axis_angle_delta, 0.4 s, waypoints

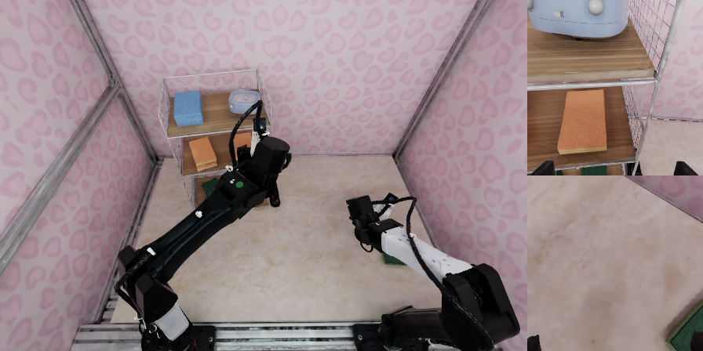R 328 -323 122, 56 -53 -64, -70 -71 -3, 92. L 409 67 392, 95 6 -29, 7 -100 2, 74. Camera -113 57 894, 64 0 -77, -1 -100 -1

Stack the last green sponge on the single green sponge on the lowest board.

right position: -2.4 -1.8 -0.9; rotation: -0.10 0.12 -0.99 11.6; gripper: 9.3
left position: 0.6 -3.0 -7.5; rotation: 0.17 0.16 0.97 6.0; gripper: 7.2
